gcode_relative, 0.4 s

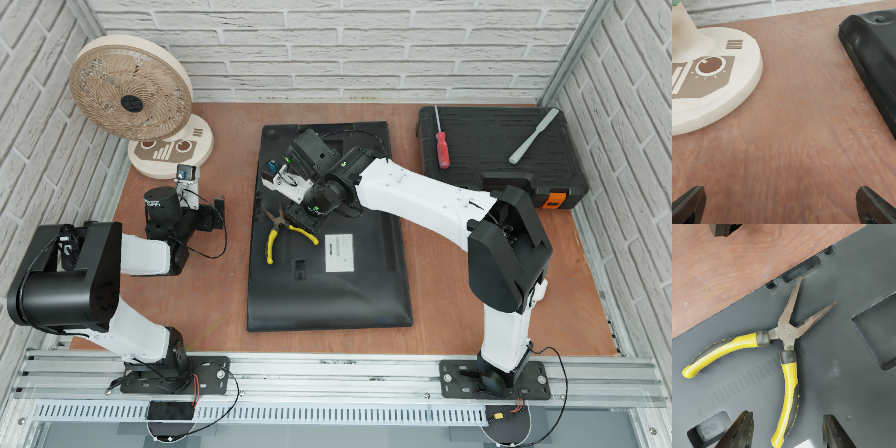R 291 71 129, 23 43 -87, 88 -47 0, 40. L 379 313 56, 88 -1 -48, -7 -99 -11, 89. Camera -136 -18 824, 50 2 -86, 2 -100 -1

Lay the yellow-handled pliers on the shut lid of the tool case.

T1 G91 G1 X4.6 Y5.2 Z-38.1 A0.0 B0.0 C0.0 S41.0
